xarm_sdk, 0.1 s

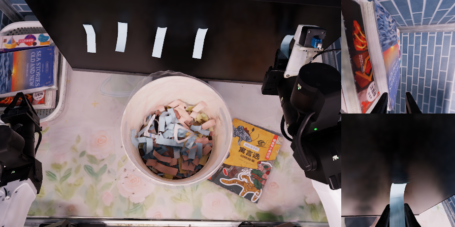R 420 -233 400, 90 -6 -42, -6 -100 1, 17. L 386 424 177, 92 27 -28, 28 3 96, 23. Camera 154 -1 938, 25 1 -97, 1 -100 0
right.set_servo_cartesian([420.0, -233.4, 399.6, 178.9, -64.9, -2.4])
right.set_gripper_position(160)
left.set_servo_cartesian([385.9, 424.2, 177.2, 106.3, -2.8, 105.7])
left.set_gripper_position(222)

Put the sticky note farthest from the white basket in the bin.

right.set_servo_cartesian([418.1, -234.4, 398.0, 178.8, -64.5, -2.4])
right.set_gripper_position(103)
left.set_servo_cartesian([386.0, 424.2, 177.5, 106.2, -2.8, 105.7])
left.set_gripper_position(229)
